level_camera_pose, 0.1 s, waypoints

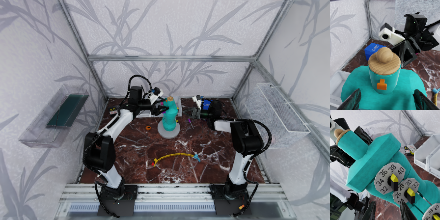R 129 667 530, -99 0 11, 8 72 69, 30. L 4 592 527, 92 27 28, 30 -3 -95, 64. Camera 887, 1 77 63, 100 -1 0
R532667383401500511508572569030 L501648382592527528530497405064

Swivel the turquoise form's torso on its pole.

R532667382401501512509572569030 L504645384592525531532499405064
